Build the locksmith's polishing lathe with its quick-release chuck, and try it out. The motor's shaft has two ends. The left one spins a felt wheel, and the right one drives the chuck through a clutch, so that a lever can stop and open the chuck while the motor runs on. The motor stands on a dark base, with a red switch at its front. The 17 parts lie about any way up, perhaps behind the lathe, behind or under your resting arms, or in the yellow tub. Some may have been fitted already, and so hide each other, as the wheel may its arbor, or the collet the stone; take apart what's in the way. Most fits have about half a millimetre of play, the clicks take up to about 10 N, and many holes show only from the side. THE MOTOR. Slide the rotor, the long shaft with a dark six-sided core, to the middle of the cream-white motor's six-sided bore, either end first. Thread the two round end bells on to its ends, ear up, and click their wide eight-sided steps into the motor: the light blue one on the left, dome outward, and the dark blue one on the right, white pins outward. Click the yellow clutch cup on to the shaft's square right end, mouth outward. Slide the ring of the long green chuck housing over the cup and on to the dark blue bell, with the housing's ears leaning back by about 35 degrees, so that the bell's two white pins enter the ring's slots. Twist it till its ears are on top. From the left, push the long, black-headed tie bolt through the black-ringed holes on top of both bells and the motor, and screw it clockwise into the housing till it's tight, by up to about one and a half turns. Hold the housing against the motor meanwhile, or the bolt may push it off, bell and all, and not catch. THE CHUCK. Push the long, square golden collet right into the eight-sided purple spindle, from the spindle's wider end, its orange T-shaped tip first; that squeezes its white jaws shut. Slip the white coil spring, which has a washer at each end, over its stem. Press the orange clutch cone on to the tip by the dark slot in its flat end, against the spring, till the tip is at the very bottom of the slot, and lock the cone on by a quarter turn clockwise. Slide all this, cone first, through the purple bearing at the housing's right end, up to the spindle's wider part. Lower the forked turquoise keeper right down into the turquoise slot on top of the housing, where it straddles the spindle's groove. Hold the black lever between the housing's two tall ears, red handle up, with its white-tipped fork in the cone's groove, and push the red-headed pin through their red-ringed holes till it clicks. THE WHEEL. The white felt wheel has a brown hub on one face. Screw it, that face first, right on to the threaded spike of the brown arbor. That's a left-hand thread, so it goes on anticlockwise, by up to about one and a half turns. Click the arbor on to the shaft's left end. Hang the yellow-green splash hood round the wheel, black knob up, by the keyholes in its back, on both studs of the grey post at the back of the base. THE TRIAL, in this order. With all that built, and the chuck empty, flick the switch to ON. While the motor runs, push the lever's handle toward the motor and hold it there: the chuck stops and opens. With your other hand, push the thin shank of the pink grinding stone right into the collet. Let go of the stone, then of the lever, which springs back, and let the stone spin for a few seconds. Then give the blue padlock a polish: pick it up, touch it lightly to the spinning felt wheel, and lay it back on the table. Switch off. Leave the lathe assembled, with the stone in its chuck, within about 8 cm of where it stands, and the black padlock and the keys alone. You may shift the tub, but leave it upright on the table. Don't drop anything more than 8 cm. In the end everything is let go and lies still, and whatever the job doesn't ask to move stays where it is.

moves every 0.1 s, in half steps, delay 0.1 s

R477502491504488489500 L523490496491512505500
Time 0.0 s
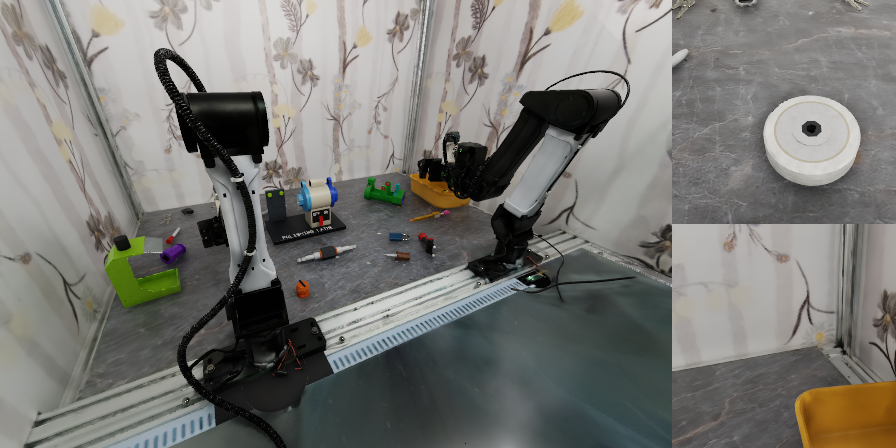C529 R583566476483500599598505517096 L424596414447543573582503558095

R456506482506476479500 L548478492482524510500
R437508474510466471500 L566470489475534513500
R423504468513458468500 L575470487472538516500
R419498466517456467470 L576492481463540515460
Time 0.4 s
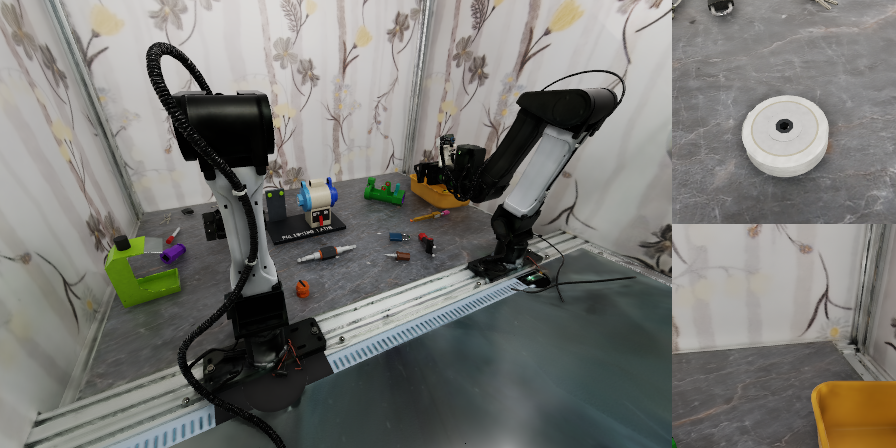C529 R577569473473503596596494527096 L432590413453544576588512547095

R421494464518454469470 L576506478457540515460
R420496463520454468484 L574504480459540516460
R420496463519452466500 L575494484462540516472
R418498461519452466500 L572490484463540518481
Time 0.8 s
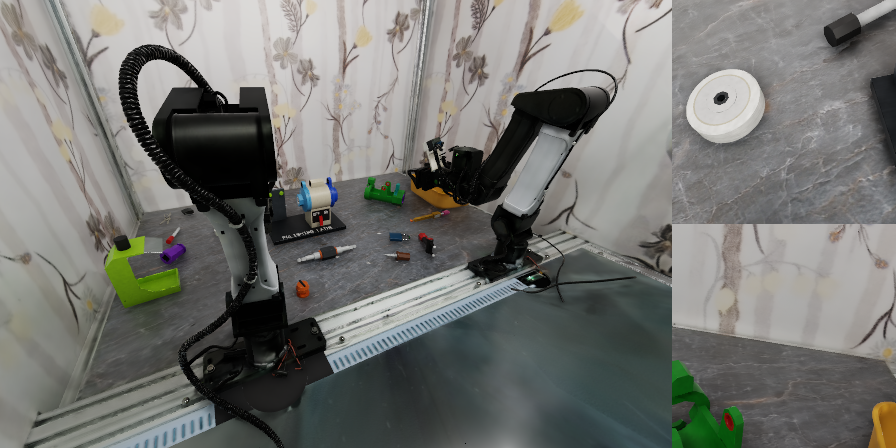C529 R566570469454503589586477546066 L444590410465556575594525525033

R418498461519452466500 L571490482464540517495
R415498464517452467500 L570494481464540517500
R415496467516452466500 L570494478464538517500
R415498467516452466500 L570494478464538517500
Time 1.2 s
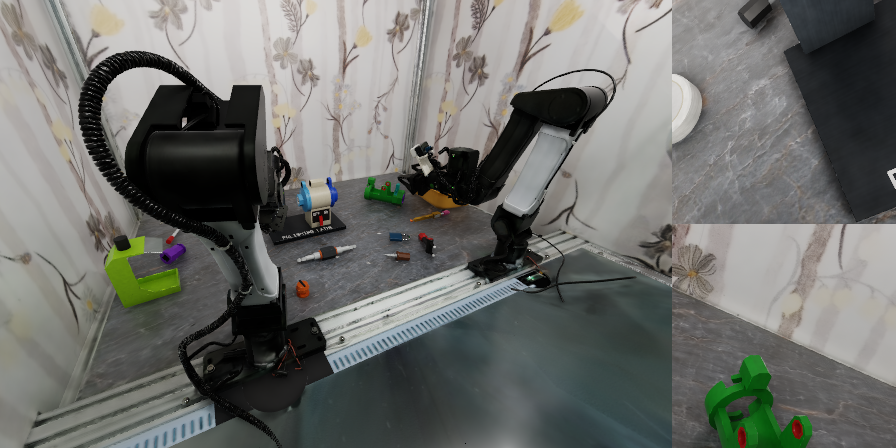C529 R555571464436507577569461561066 L456589408476566571594535500029

R418502464516454466500 L567492478466538518500
R418504461516454466500 L563492476466538518500
R421504462516454466500 L562494474467536520500
R421504462513452466500 L561496473467536520500
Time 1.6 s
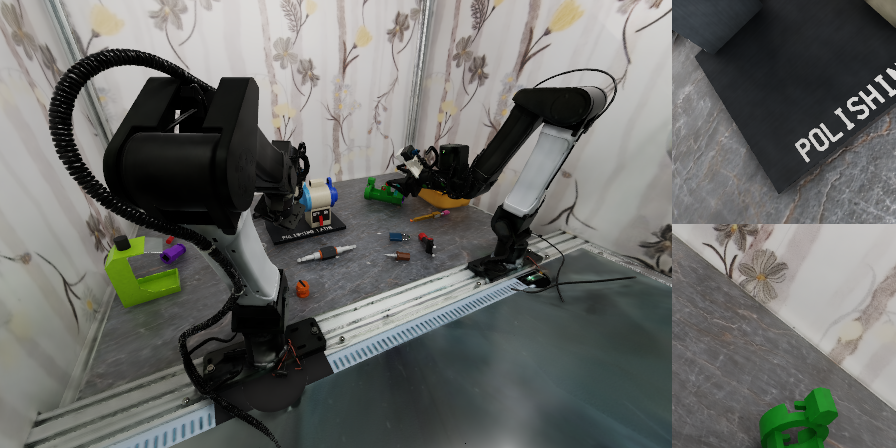C529 R544572460423515563547447570066 L468588406486575565588539474029

R424506462513452466500 L561502473465534521500
R424508459513452466500 L558504473464534522500
R424512456512452464500 L556504474464534522500
R426518455510452463500 L552504472465534521500
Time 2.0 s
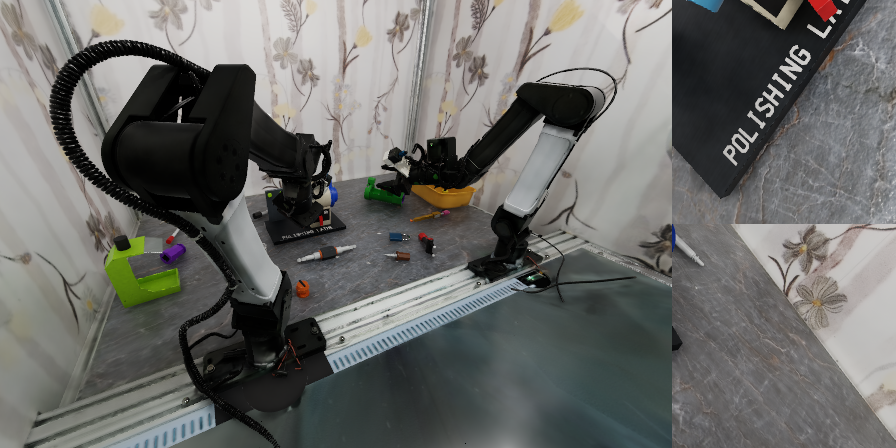C529 R534572456416523549526437574066 L478588403491582556579540453029

R427524457509454461500 L552504472465534521500
R430528457509454461500 L552506469465534521500
R432528455508454462500 L555506469465534521500
R437526456507456465500 L550508469468532521500
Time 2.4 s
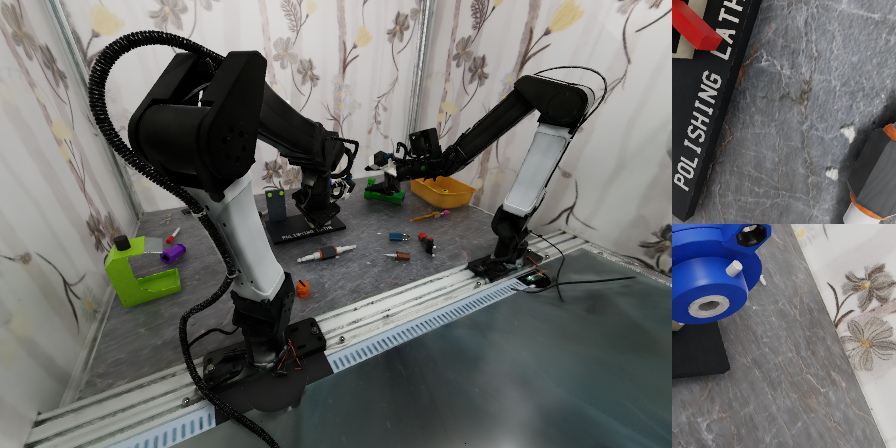C529 R521574451412537531495430571066 L490589400494590542562537431029

R447524458507460468500 L541508471470530520500
R457522461505464472500 L531508474473524517500
R473518468502474480500 L513504478482516513500
R487514475500482487500 L512504480485512510500
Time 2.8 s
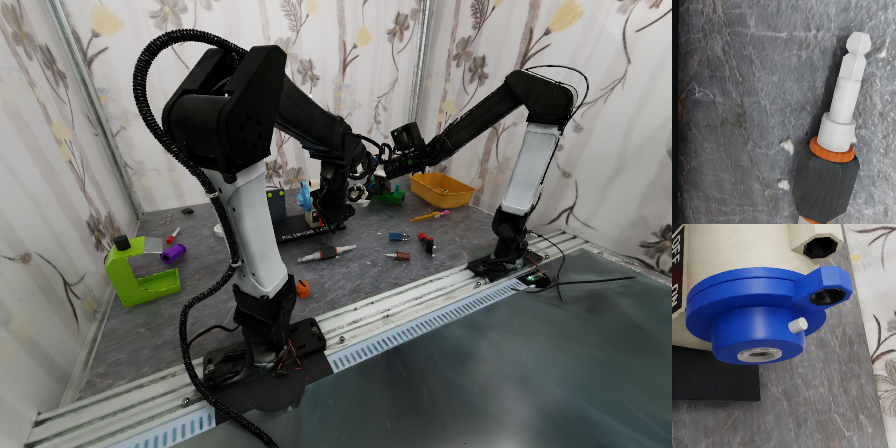C529 R514576448414547519475429566066 L497590398492594533549532419029

R495508478496488493500 L512504480484512508500
R493502482497490497500 L516504484485512507500
R490496485497492500500 L514504486485512507500
R488492486498492501500 L513504484485512507500
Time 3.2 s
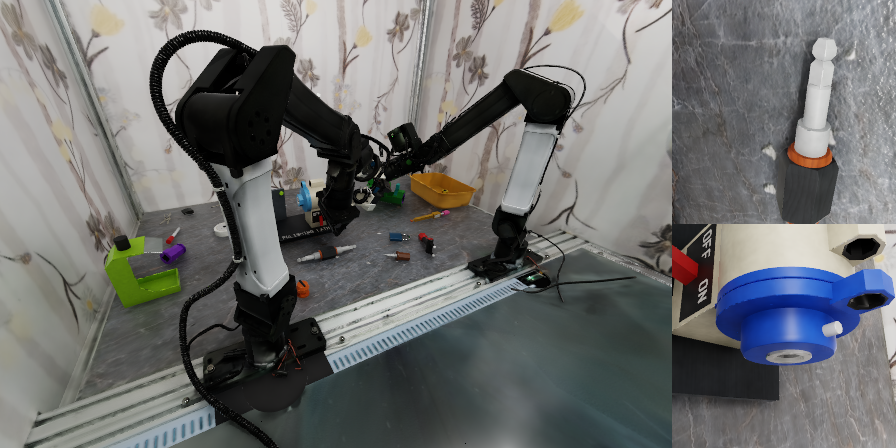C529 R514578447416551517472430566066 L499591397491595529544530415029

R490494488498492501500 L514504483485512507500
R494496492 L514504483487510506500
R497500497 L510504484488508505500
R500502497 L504500486491504505500
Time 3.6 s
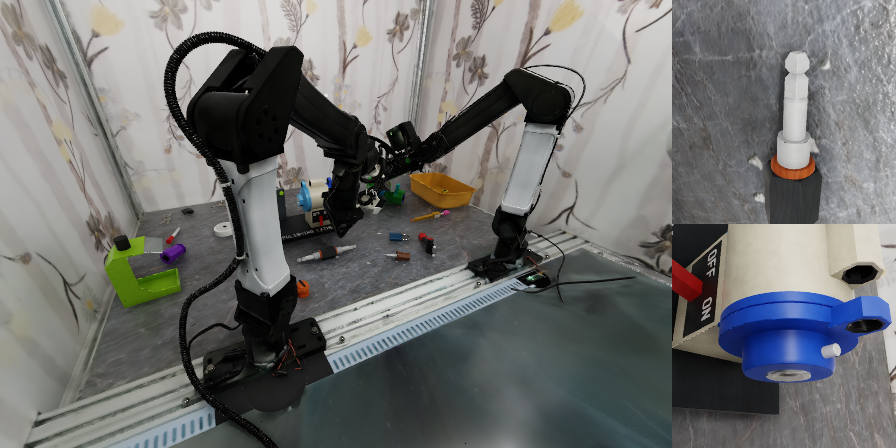C529 R513577445415550514470430565066 L502592396490596526538528412029

L498498488493502504500
L498498488493502504500
L497498490494502502500
L497498490494502502500
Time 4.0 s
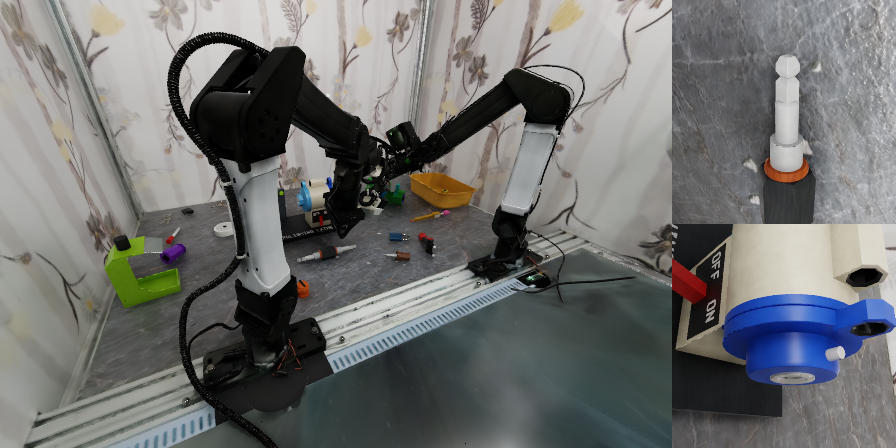C529 R513577445415550514469430565066 L502592396490596525538527411029

L498498491494502502500
L499500493
L499500496
L499502496
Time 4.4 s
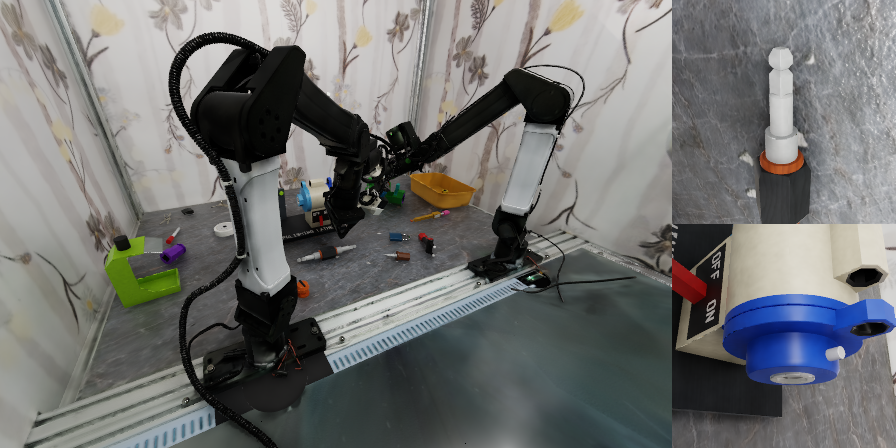C529 R513577445415550514469430565066 L502591395489597523537525411029

hold
hold
hold
R478508505 L512526514
R457516507 L523548528
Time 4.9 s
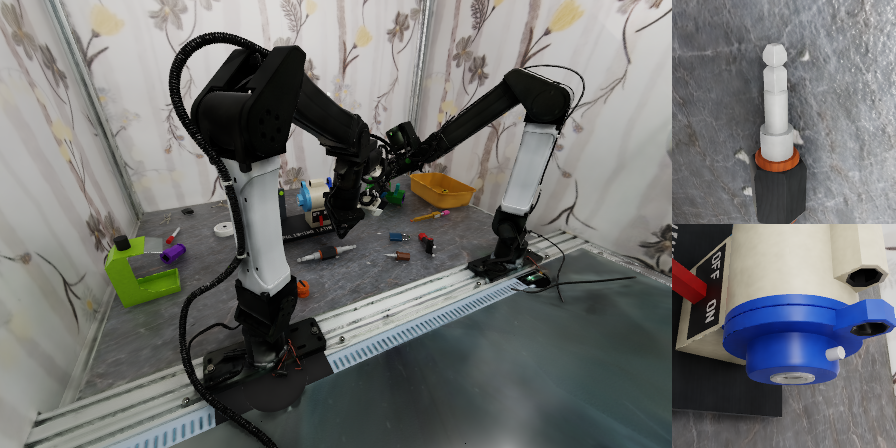C529 R513577445415550513469431565066 L502592395489597522537525410029

R458514509 L522546529
R457508515503504503500 L525544534506498498500
R461500519505508506500 L525534536509498495500
R455496522505508506500 L525538536509496495500
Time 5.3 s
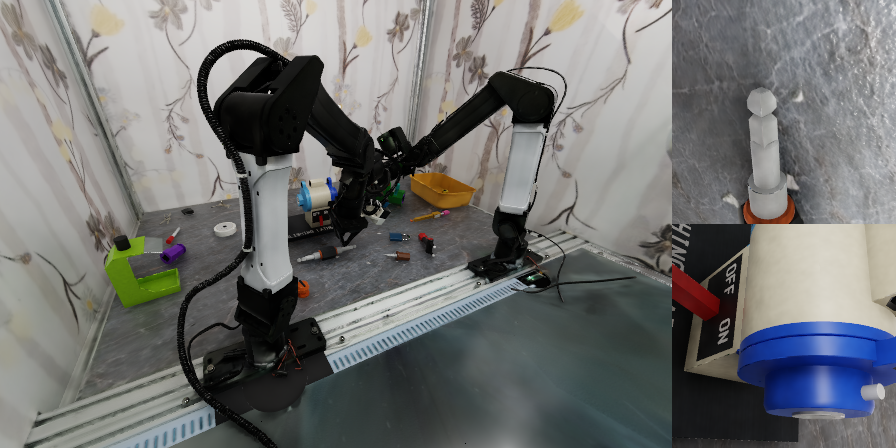C529 R507581444415552511467432565066 L505600398488597520535523409029

R464498519505506506500 L520532530507496496500
R468498521504506505500 L512526527509496495500
R473496520504506505500 L508520522509496495500
R471498519504506505500 L501522517507496496500
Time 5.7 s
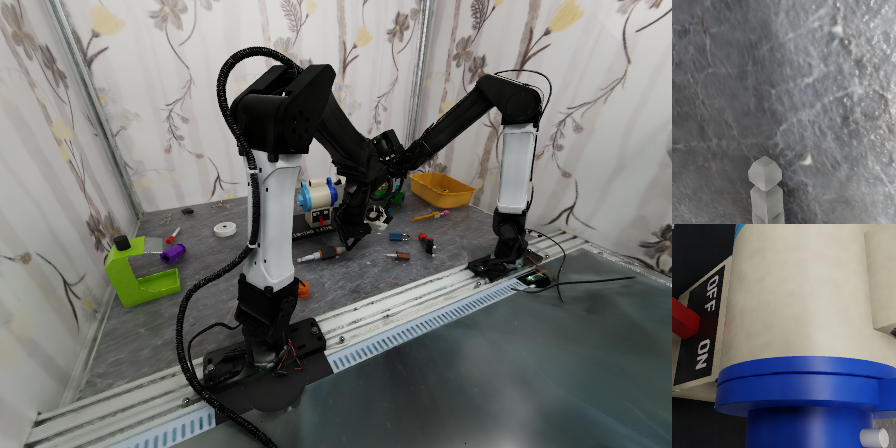C529 R502583446415552511467431565066 L508604401489597522535524410029

R476500515504506505500 L495526512504496499500
R479498515502506506500 L492526506
R479498515501506504500 L494524508
R477496516502506506500 L491524508
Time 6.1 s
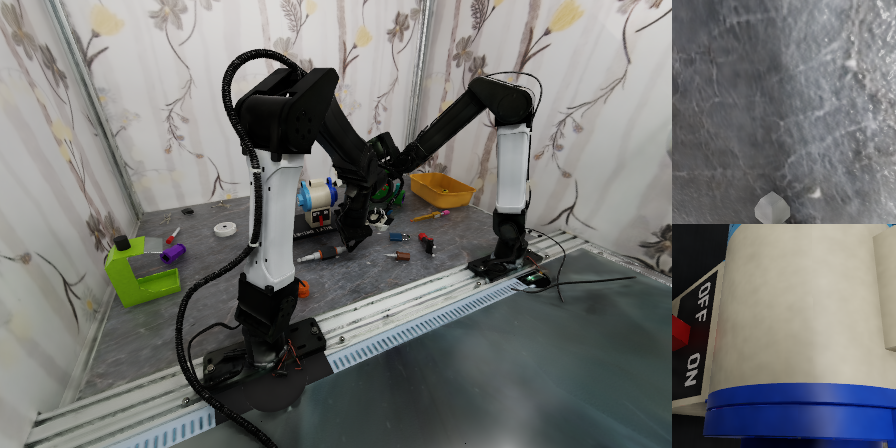C529 R499585446415551511467431565066 L508607402490597523535525410029

R479496515504506505500 L491524508
R485496513503506503500 L490520506
R489494515503506503500 L491514505
R490490513503506503460 L490510503501496502471
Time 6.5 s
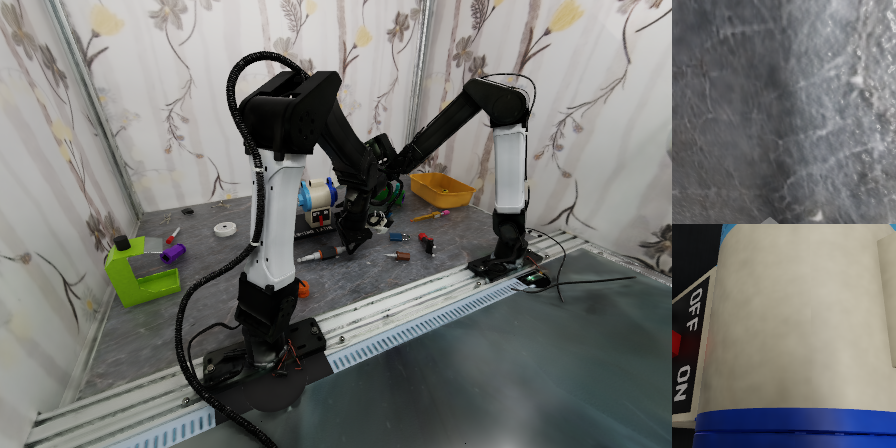C529 R498585446415551512468431565066 L509609403490597523536525410029

R493492514503506503460 L488510502501496502471
R497502505498504501460 L488510502501496502489
R497500505498504501460 L488510502501496502489
R497500505498504501460 L488510502501496502489
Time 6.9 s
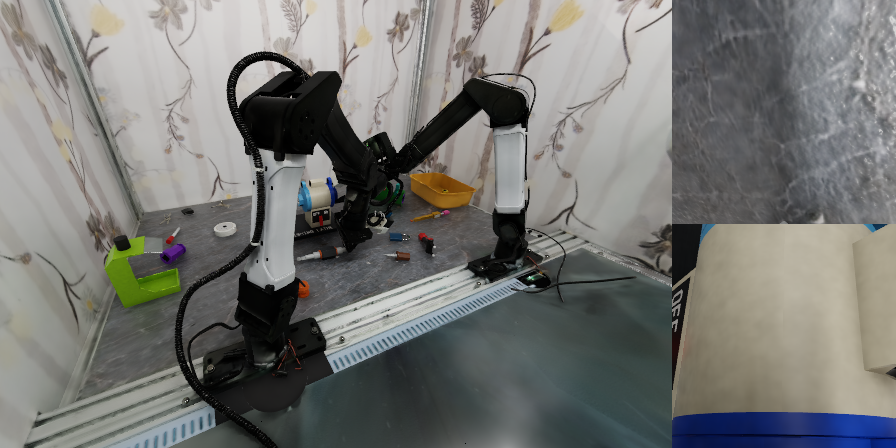C529 R497584447414550513469430564050 L509609403490597523536525410012

R497500505 L488508502
R497500505 L488510502
R497500505 L488510502
R497500505 L488508502
R497500505 L490508501
R497500505 L490510501
R497500505 L490510501
R497500505 L490508501
R504506515500508497490 L490508501
R512514524501512494490 L490510501
R512514524501512494490 L488510502
R519518529499514493490 L490510501
R523522533501518492490 L490508501
R525524536499518490490 L490510501
R525524534499518490490 L490508501
R529528538501520489490 L490510501
R532530541500522487490 L490510501
R536534546500524484490 L490510501
R538536549500526484490 L490510501
R539536550500526484490 L490508501
R539536550500526484490 L490508501
R539536550500526484490 L490508501
R539538550500526484490 L490510501
R539536550500526484490 L490510501
R539536550500526484490 L490508501
R539536550500526484490 L490508501
R539536550500526484490 L490508501
R539536550500526484490 L489508499
R542538551500528484490 L490508501
R545540554500528482490 L490508501
R546542555500530482490 L490508501
R547542557500530482490 L490508501
R550544560499532480490 L490508501
R551546561501532479490 L489508499
R555546563501534479490 L489508499
R557548565501534479490 L490508501
R558550566499536477490 L489508499
R559550568501536476490 L489508499
R559550568501536476490 L489508499
R559550568499536477490 L489508499
R559550568501536476490 L489508499
R559550568501536476490 L489508499
R559552568501536476490 L489508499
R559552568501536476490 L490508501
R559550568501536476490 L489508499
R559552568501536476490 L489508499
R563552570501538476490 L490508501
R565554571501538476490 L489508499
R567556574499540474490 L489508499
R568556576501540473490 L489508499
R573558578501542473490 L489508499
R574560579500542472490 L489508499
R575562581500544472490 L489508499
R579562582501544470490 L489508499
R580564584501546470490 L489508499
R583566587500546469490 L490508498
R586568587500548469490 L489508499
R588568590502548467490 L489508499
R590570592500550466490 L489508499
R590570592500550466490 L490508498
R590570592500550466490 L489508499
R590570592500550466490 L489508499
R590570592500550466490 L490508498
R590570592500550466490 L490508498
R590570592500550466490 L489508499
R590570592500550466490 L489508499
R590570592500550466490 L489508499
R590570592500550466490 L490508498
R590570592500550466490 L490508498
R590570592500550466490 L489508499
R590570592500550466490 L489508499
R590570592500550466490 L489508499
R500500500500500500490 L489508499
L489508499
R504502505 L490508498
R507502512 L490508498
R504502515 L489508499
R503502516502506499490 L489508499
R503502516503506500490 L490508498
R503502516502506499490 L489508499
R503502516502506499490 L489508499
R503502516502506499490 L489508499
R503502516503506500490 L490508498
R502502514500506500490 L489508499
R502502514 L489508499
R503502513 L489508499
R515510524502512496490 L489508499
R528520537501518492490 L490508498
R536526543501522489490 L489508499
R543532548500524484490 L489508499
R546536552502526483490 L489508499
R546536552502526483490 L489508499
R553540557500528482490 L490508498
R556542560501530479490 L490508498
R561544564501532479490 L489508499
R564548567501534476490 L489508499
R567550571501536476490 L489508499
R571552573499538474490 L490508498
R571552573499538474490 L490508498
R571552573499538474490 L489508499
R571552573499538474490 L489508499
R571552573499538474490 L490508498
R571552573499538474490 L489508499
R571552573499538474490 L489508499
R571552573499538474490 L490508498
R571552573499538474490 L490508498
R571552573499538474490 L490508498
R571552573499538474490 L489508499
R573552569499534474490 L489508499
R575552565498532473490 L490508498
R575552565498532473490 L490508498
R575552565498532473490 L489508499
R575552565498532473490 L489508499
R575552565498532473490 L489508499
R575552565498532473490 L489508499
R575552565498532473490 L489508499
R575552565498532473490 L490508498
R575552565498532473490 L490508498
R580552568500534472490 L489508499
R585554570500536472490 L489508499
R588554575501536470490 L490508498
R592556577502538467490 L490508498
R592558577500538472490 L489508499
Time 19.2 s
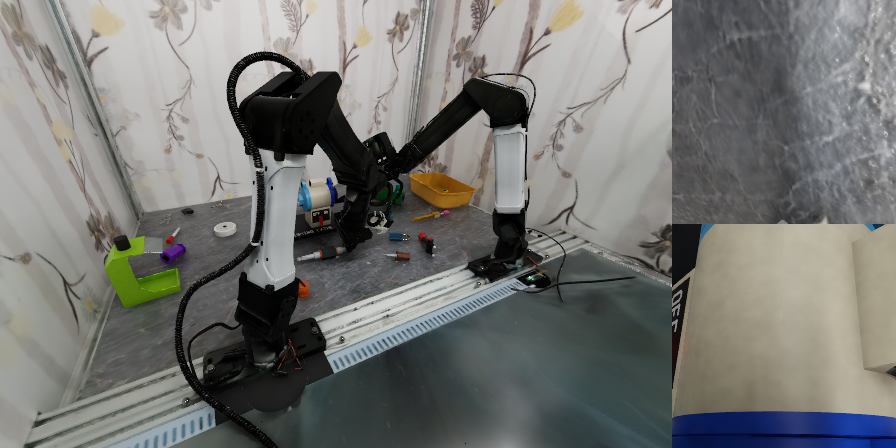C529 R497584447414550513469430564050 L509609403490597524536526410012

R590560576496538477490 L489508499
R587558576498534473490 L490508498
R581554578503530469490 L490508498
R575550568506534464490 L490508498
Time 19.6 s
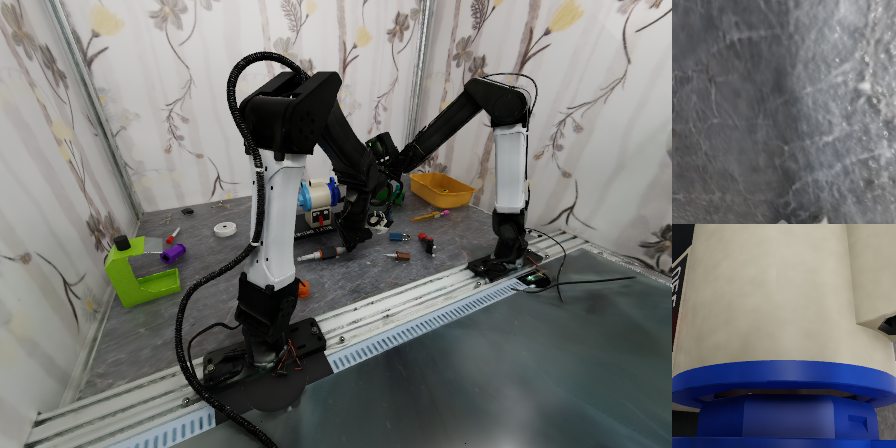C529 R504588455419555521472432568050 L509609403490597524536526410012

R544524521507518474490 L489508499
R516502494505510488490 L489508499
R507492489503508500490 L490508498
R505486496504502505490 L490508498
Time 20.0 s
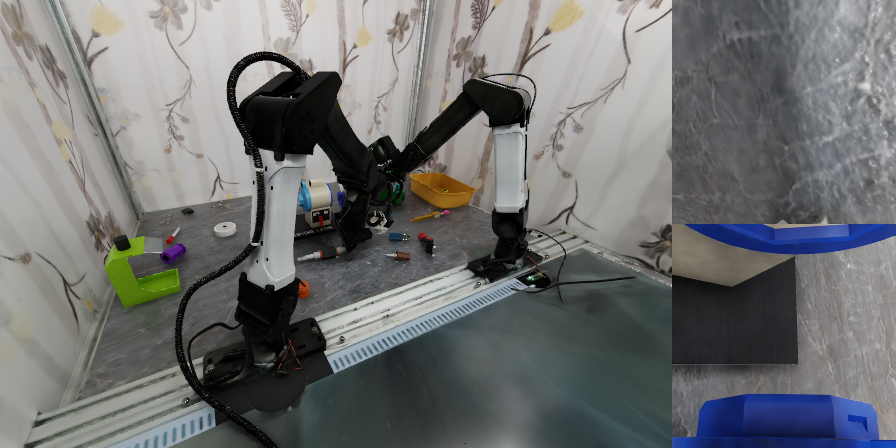C529 R509593458428564529471436571050 L509609403490597524536526410012

R504484499502496506490 L490508498
R502480499505494506490 L489508499
R502480499505494506490 L489508499
R500480497505492506490 L490508498
R500480497505494506490 L490508498
R499480496505492506490 L489508499
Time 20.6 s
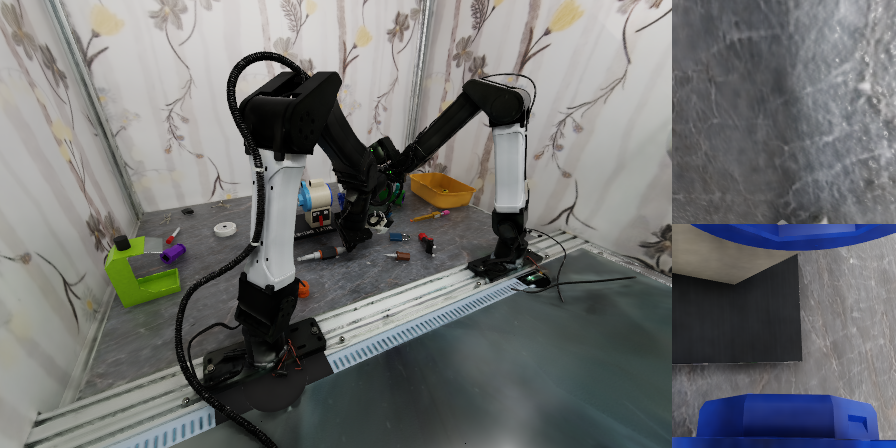C529 R509594458429564529471436571050 L509609403490597524536526410012

R500482497505494506490 L489508499
R502484496504496505490 L490508498
R503484497 L489508499
R500486500 L489508499
